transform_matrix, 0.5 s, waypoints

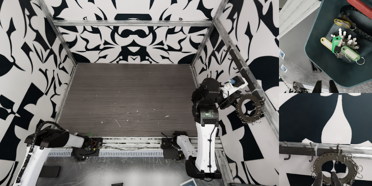R 107 -471 485, 10 -99 0, -99 -10 2, 13. L -334 289 167, -17 -46 -87, 43 76 -48, 12. Camera -189 -33 964, 53 -2 -85, 0 -100 2
right matrix: 0.016 -0.995 0.102 0.107 0.003 -0.102 -0.995 -0.471 1.000 0.017 0.001 0.485; gripper: 0.013
left matrix: -0.886 0.434 -0.165 -0.334 0.458 0.761 -0.460 0.289 -0.074 -0.483 -0.872 0.167; gripper: 0.012

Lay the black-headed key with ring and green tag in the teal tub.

right matrix: 0.016 -0.994 0.106 0.107 0.002 -0.106 -0.994 -0.472 1.000 0.017 0.000 0.485; gripper: 0.014
left matrix: -0.886 0.433 -0.168 -0.331 0.459 0.758 -0.465 0.287 -0.074 -0.488 -0.870 0.172; gripper: 0.011
